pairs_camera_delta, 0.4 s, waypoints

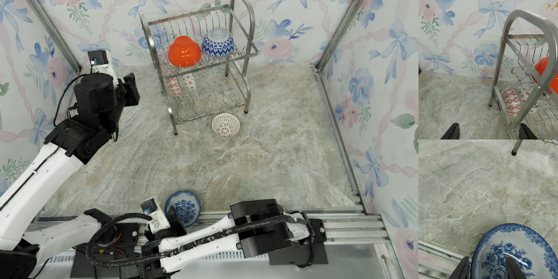R -130 222 725, -13 -43 89, 92 -39 -5, 34. L -237 -167 647, -4 -71 70, 99 -11 -6, 53. Camera 836, 1 -48 -88

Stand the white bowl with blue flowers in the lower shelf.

R: position x=-10 y=+11 z=+38 rotation rx=-0.1 ry=-0.8 rz=-1.4 | L: position x=+0 y=+0 z=+0 grip=+1
